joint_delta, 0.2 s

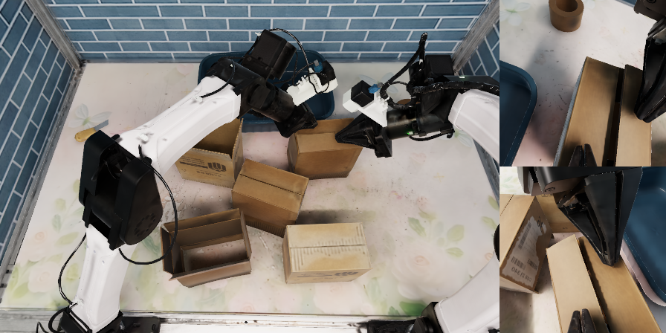R joints 1 105 82 -55 -54 -70, 373 -165 160, 11 82 -57, 98 -19 -8, 0. L joints -36 131 120 -42 31 20, 412 -103 154, 11 -72 -69, -93 -31 18, 0. Camera -2 10 715, 48 3 -88, 2 -100 -2

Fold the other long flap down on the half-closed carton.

R500534496511509494500 L497503487473490497500
